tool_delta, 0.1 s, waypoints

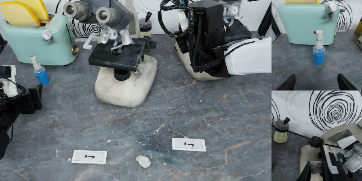R 161 348 562, 7 24 97, 88 -47 5, 23. L -341 477 440, 4 23 97, 100 -1 -3, 72. Camera 553, -1 75 66, 100 2 0

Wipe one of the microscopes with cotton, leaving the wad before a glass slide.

R499497482498499502493 L500500500500500500499
